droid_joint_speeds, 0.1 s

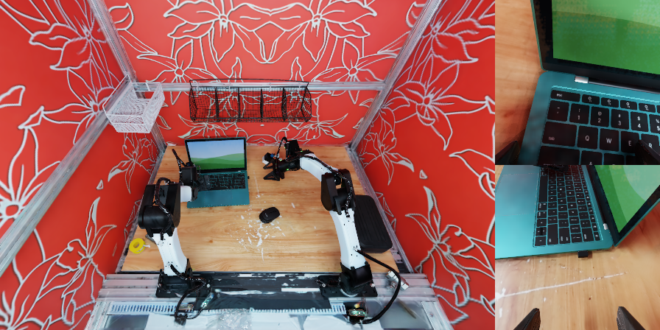R joints 17 142 116 -37 -50 -59, 494 -26 64, 6 81 -58, 100 -5 3, 60. L joints 3 110 53 14 -1 -10, 466 325 20, 72 5 -69, 18 -98 12, 96. Camera -137 67 870, 65 0 -76, 0 -100 0

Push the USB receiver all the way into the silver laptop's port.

[-0.14, -0.19, -0.10, -0.25, -0.07, -0.21, 0.38, 0.07, -0.56, -0.28, -0.29, 0.10, 0.02, 0.00]
